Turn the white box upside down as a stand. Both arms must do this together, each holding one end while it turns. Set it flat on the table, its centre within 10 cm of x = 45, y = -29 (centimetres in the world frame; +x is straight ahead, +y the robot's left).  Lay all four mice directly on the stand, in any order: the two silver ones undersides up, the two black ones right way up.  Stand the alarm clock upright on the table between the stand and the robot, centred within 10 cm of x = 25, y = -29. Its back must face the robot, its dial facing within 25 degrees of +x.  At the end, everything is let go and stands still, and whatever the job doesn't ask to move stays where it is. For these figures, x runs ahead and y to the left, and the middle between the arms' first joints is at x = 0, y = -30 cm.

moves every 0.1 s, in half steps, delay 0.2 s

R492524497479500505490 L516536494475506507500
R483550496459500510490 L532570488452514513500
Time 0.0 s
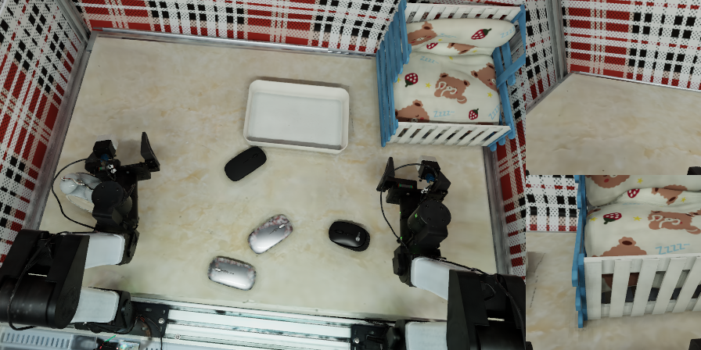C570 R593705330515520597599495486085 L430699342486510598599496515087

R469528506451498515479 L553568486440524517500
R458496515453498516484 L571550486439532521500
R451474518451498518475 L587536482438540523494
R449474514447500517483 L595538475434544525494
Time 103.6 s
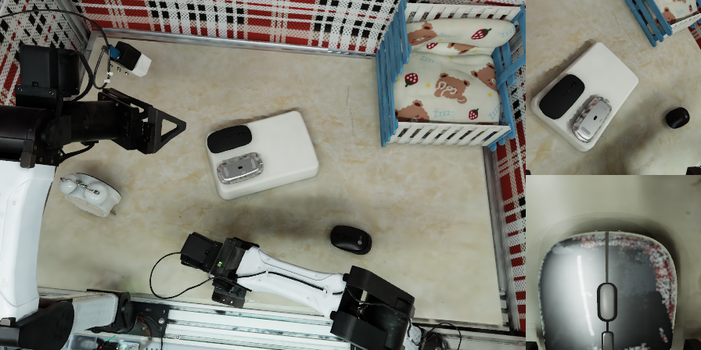C570 R495729267498600500526501597080 L467648327567564537572457446085

hold
hold
hold
hold
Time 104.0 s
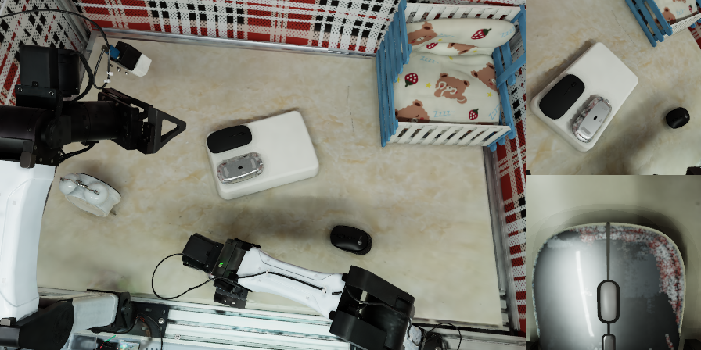C570 R496729267499600499525501597080 L467648327566565538572457446085

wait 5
R500496500500500500460
R500496500500500500460
R500496500500500500460
R500496500500500500460
R500496500500500500460
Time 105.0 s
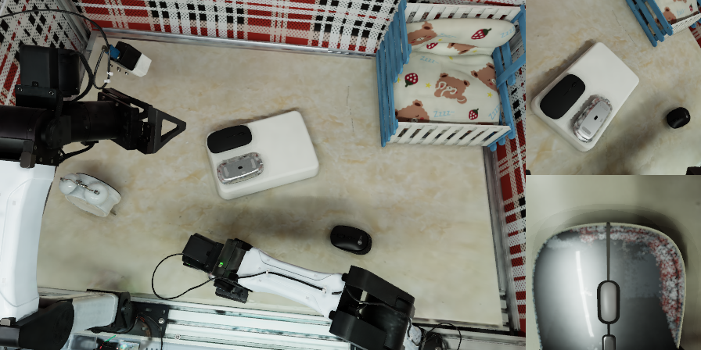C570 R496729267499600499525501597055 L467648327566565538572457446085

R500496500500500500460
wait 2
R507494497498500496490
R512490494497500493490
R498468499496498502490
R481446504498496513490
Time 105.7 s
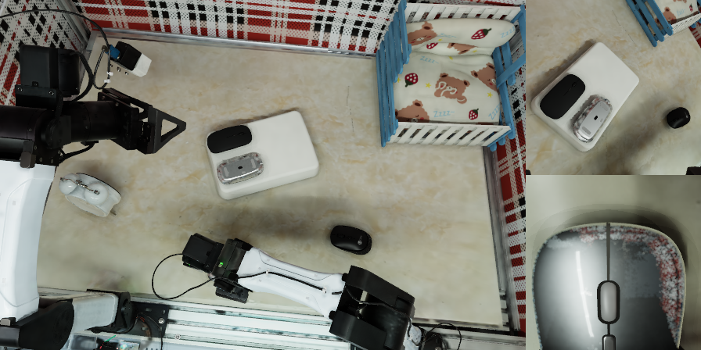C570 R497729267501600499525501597055 L467648327566565538572457446085

R447414541500494549490 L501500498498500499500
R422386575506494579490 L502500497497498498500
R431374622513496604490 L510504492481494489500
R449378652522498612490 L517510490466492479500
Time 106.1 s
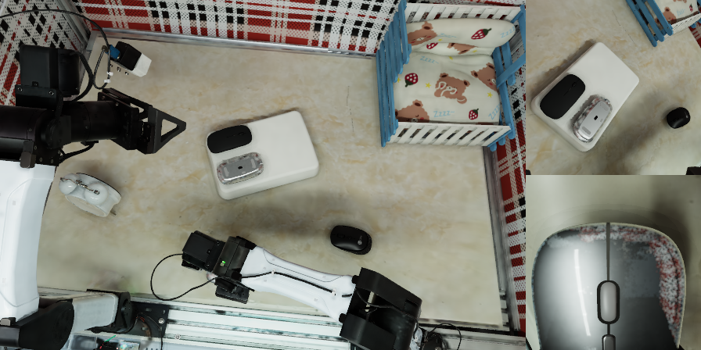C570 R494720269487599498523505597055 L467648327566565538572457446085

R469390658533494610490 L526522494438484467500
R470388657546490609490 L536526501417478455500
R470384647558486603490 L540532508399472450500
R470374639567484600490 L544534511390468448500
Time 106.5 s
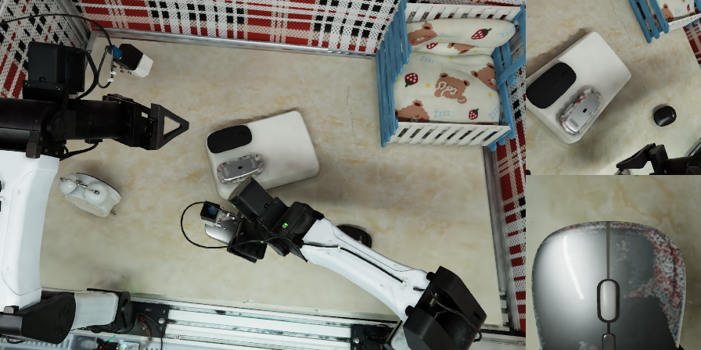C570 R495707293443581509526507596055 L469653327570565528570440461085

R474370630576482591490 L545532509384466449500
R479368622583482584490 L545528509381466450500
R485374614588482573490 L545524509379464453500
R491390608591484565490 L544522513377464457500
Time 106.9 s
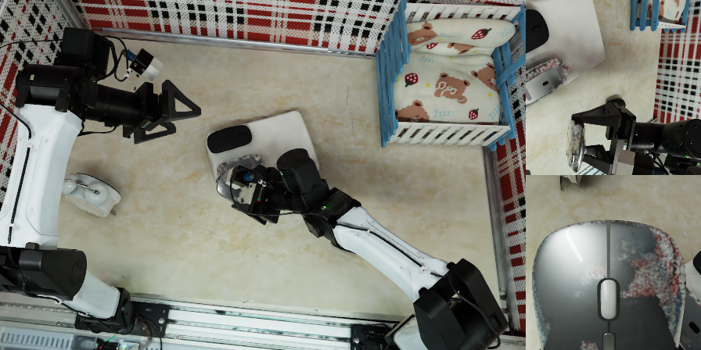C570 R495696313416548526525491596055 L475661331581559506558419512085

R497418603586488552490 L541524514382468463500
R505434598581490541490 L540524516389472467500
R504448583564494530490 L533520508413480474500
R503450570553496525490 L525512503433486481500
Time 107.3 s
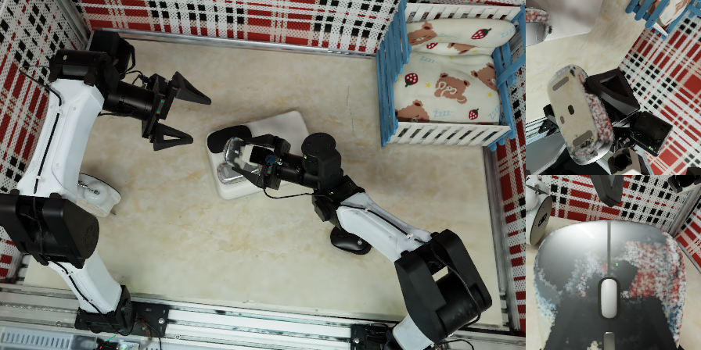C570 R495689330407517534526466590055 L480669336589545493539431561085

R499452540538496519490 L521496495459492486500
R498462520527496514490 L516486491474494489500
R500472510519498511490 L514484490481496492500
R500478510516498509490 L512484489484498491500
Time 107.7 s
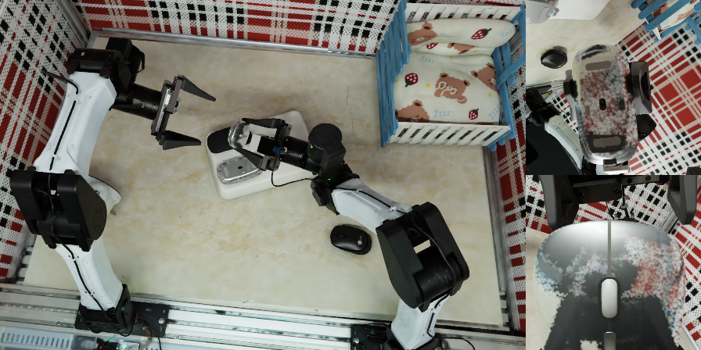C570 R495686338406505534528453584055 L481672338592538489532445577085

R502484511513500506490 L512486489487500491500
R502486511513500506490 L512486489488500492500
R502490511511500505490 L511488491490500493500
R502492508507500505490 L507492493492500497500
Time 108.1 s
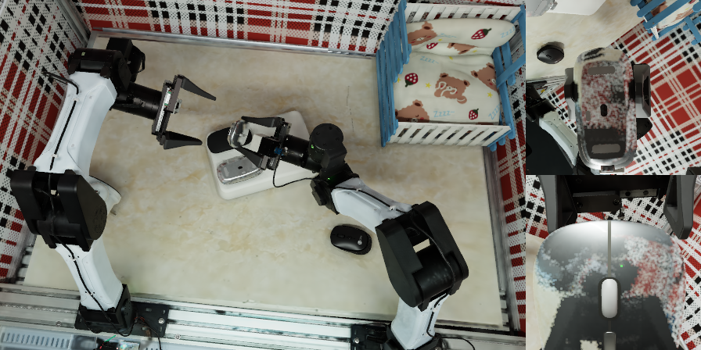C570 R495684339406502534528450582055 L482671337593536488530447579085

R501492506 L503494495
R499492502
hold
hold
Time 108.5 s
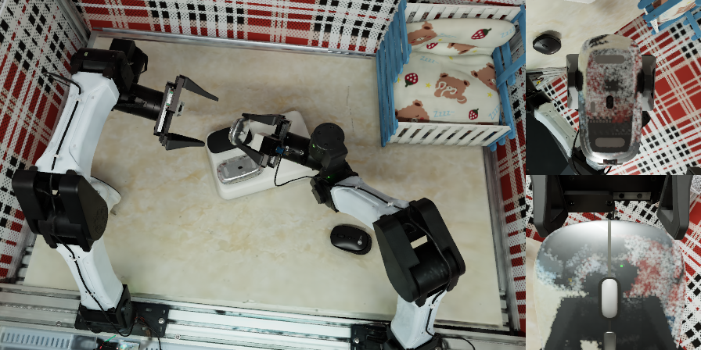C570 R495683340406499534529448580055 L483670337593534488529449581085

R500504500
R500504500
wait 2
R500504500
hold
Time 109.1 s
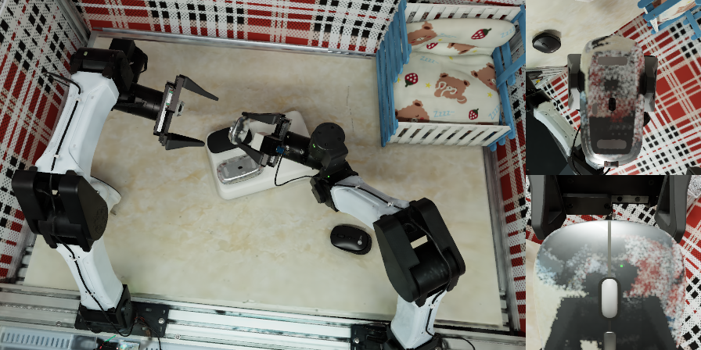C570 R495683340406499534529448580055 L483670337593534488529449581085

hold
hold
L520506514504496501500
L541510526508492498500
L564518513508494498500
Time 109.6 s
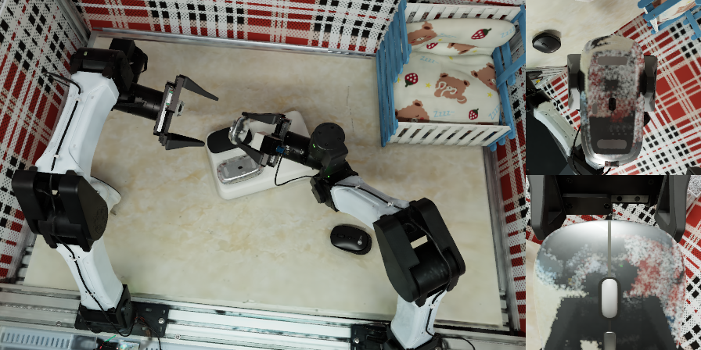C570 R495683340406499534529449581055 L483670337593534488529449581085

L576512496508496498500
L567502488508498498500
L555498487510498500500
L532498495509496501500
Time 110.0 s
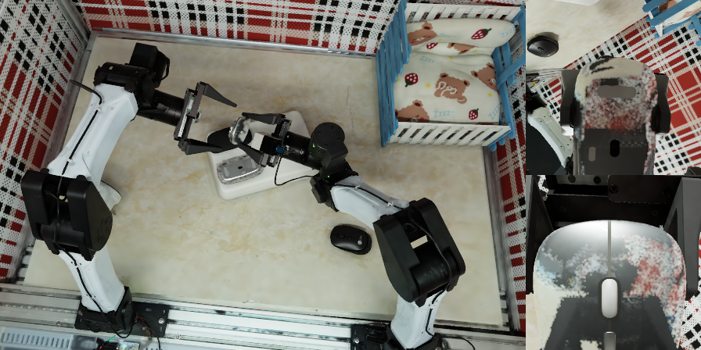C570 R495683340406499534529449581055 L495676335593534486530452582085

L516500499506496502500
L505496503509496501460
L498494503509496501460
L497494501509496501460
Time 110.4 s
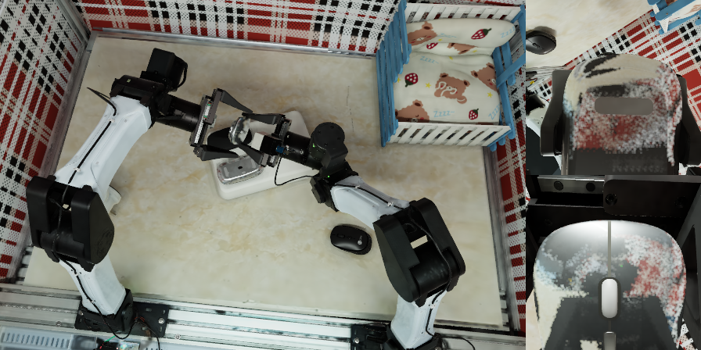C570 R495683339406500533529449581055 L500677334593533486530452582062

L495494497506498502460
L494492498508498503460
L493492500508498503460
L493492500508498503490
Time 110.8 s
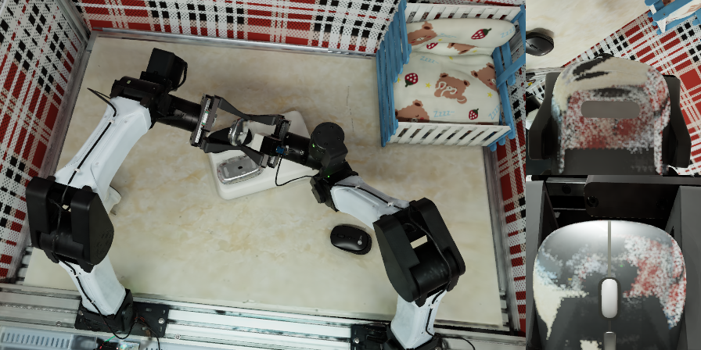C570 R495683339405500532528449582055 L500677334593533486529451582055

L493492500506498502490
L493492500506498502490
L494492498506498502490
L496494499506498502490
L497496498
R502504504
R504506505
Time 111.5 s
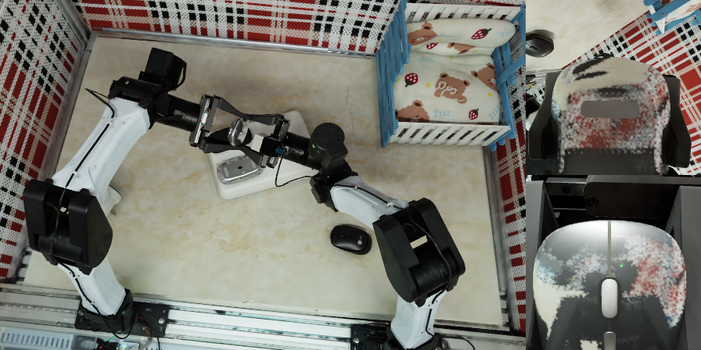C570 R495682339405498532528448581055 L499676333593534487530450581055

R504508505
R504508505
R504506505
R504506505
R504506505
R504506505497504498532
R504506505498504499532
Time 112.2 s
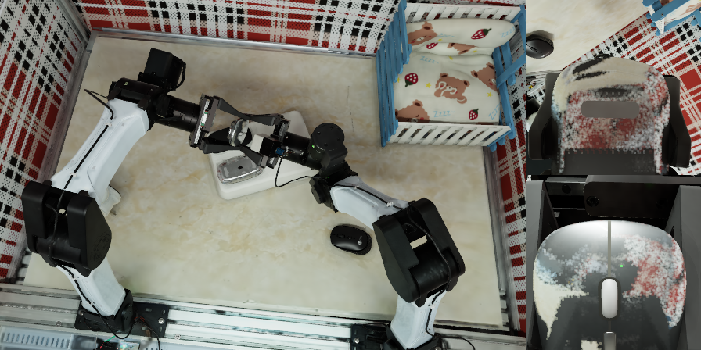C570 R495682339405499532528448581055 L499676333593534488529449581055

R503504502498502499528
R496496488504494501500
R489494480504488501500
R488492479506488502500
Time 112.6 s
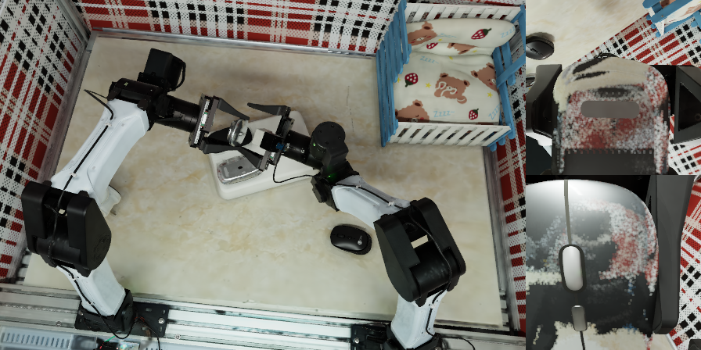C570 R497684342408501538533450580086 L499676333593535488529449581055

R490492479506490502500
R492490480506490502500
R513494477506490502500 L495500494500504500490
R530494470504490501500 L489502488501506503490
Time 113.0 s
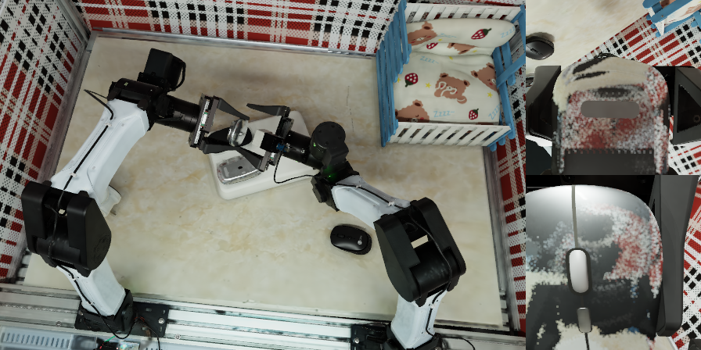C570 R496684341407500536531450581086 L499676333593535488530449581055

R570516461491500492500 L478508500519512508490
R607522462480512486500 L469512517540516513490
R620528449468524476500 L479532541570528522490
R612538439459530467500 L496564555591540531490
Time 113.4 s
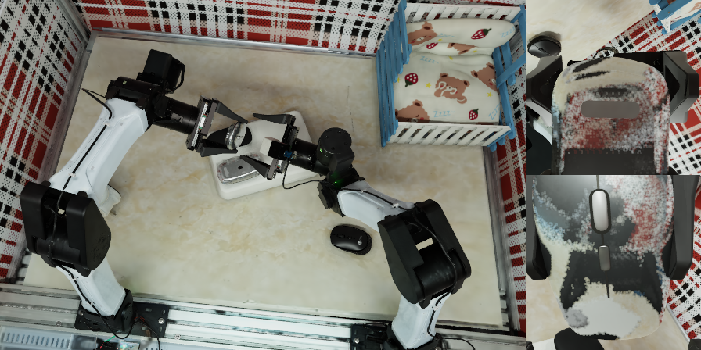C570 R508690335408508538531457585086 L497674333591539488535440571055

R593548428452530460500 L518588559602556539490
R587560424449530455500 L532598559609566543490
R588568425446530448494 L542598556612578545490
R592576420445528443494 L539596556614582547490
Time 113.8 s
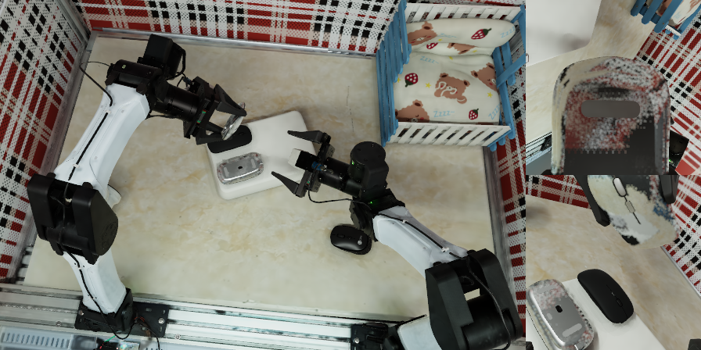C570 R521690326416527547537466587086 L498681341583555490555423532055

R595578415441526438500 L536596561611586547490
R600574408442522433500 L532596563607590549490
R606560406441518428500 L534594567603594551490
R612548400443514424500 L532594566601598555490
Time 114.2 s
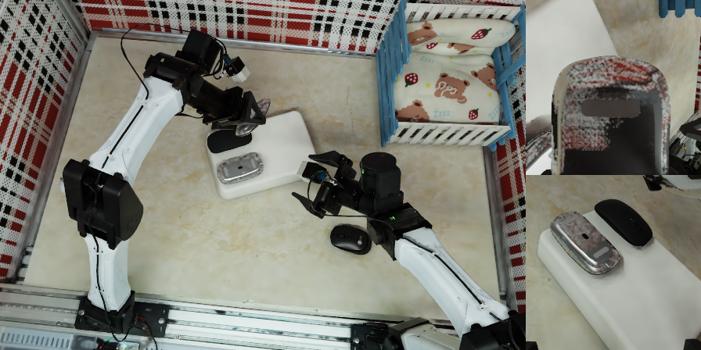C570 R533698315434559546542479588081 L506692347567574495568436464055

R620540393440508418500 L536594564592594554490
R624538386438504414500 L539590563584590551490
R618532392437496415500 L539592556565568540490
R608532400436490420500 L536594547546550529490
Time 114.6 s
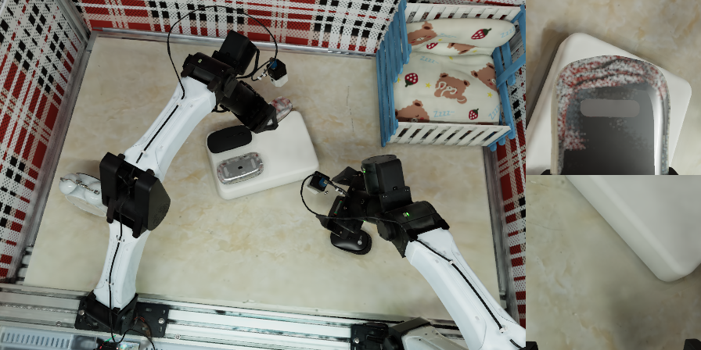C570 R548702303463588531543486589081 L513703356549587506548479415055

R583530421445488438500 L519592532525528520490
R559520439459486454500 L509588526515514513490
R534506458475488473500 L502572518508506510490
R518498471484490484500 L499560512503502507490
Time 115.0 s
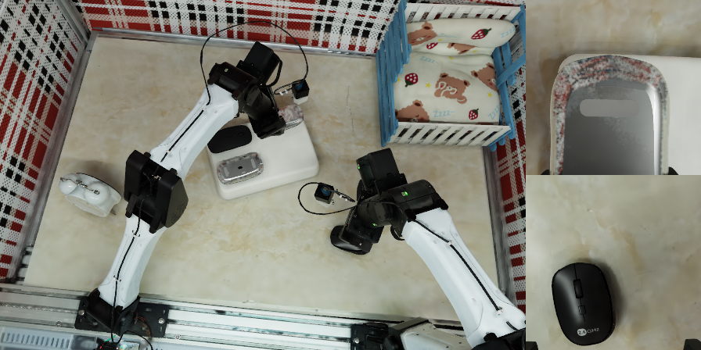C570 R562707294495600506539497592081 L516715359540591510530498405055

R508494481488490492500 L504536515505502503533
R503494485492492494500 L504534512503500502533
R501496488492492497500 L503532509502500504528
R501496488492492497500 L500532507
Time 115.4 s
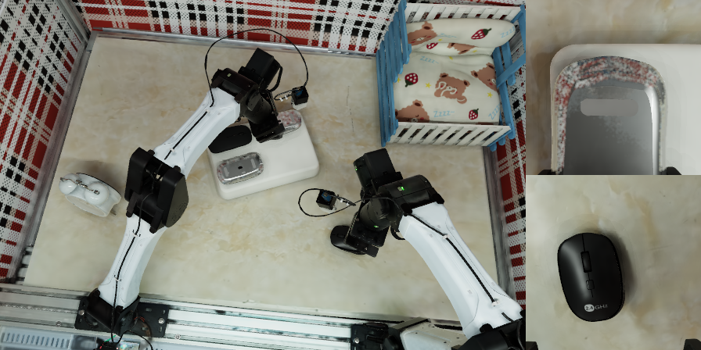C570 R563707292498600503538498593081 L516717359540591511529499404086

R500496490494494498500 L496526499497500508500
R498498492497496498500 L490522493494500508500
R499500494 L485494494495496507500
L482468498497492505500
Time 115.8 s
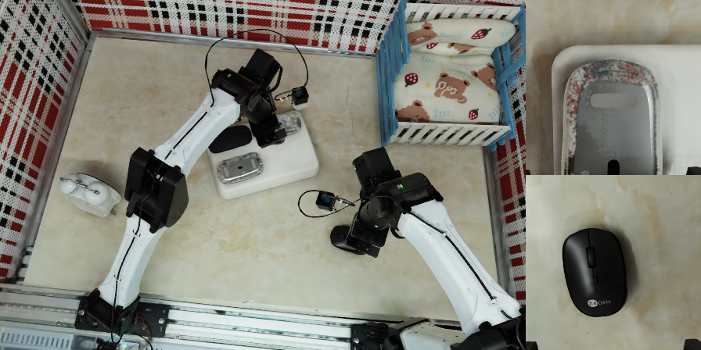C570 R563706291499600500535500594081 L516717359539591511528499404086

L469440503497474501500
L458418508499458497500
L416424484490432500500
L381430464482412502500
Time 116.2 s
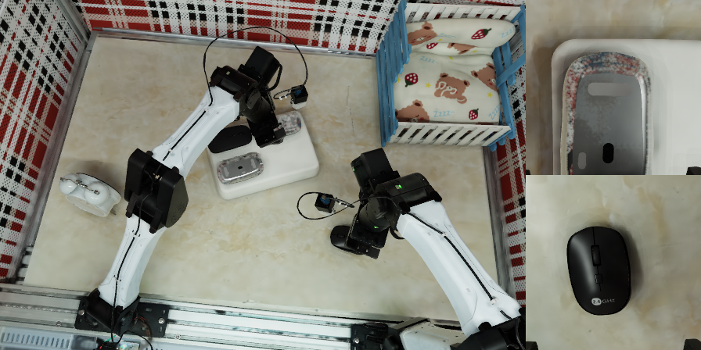C570 R563706291500600500535500594081 L513712357537592512537497407086

L352440447475396505500
L347446448475386505500
L344454444477382506500
L342462437474380506500
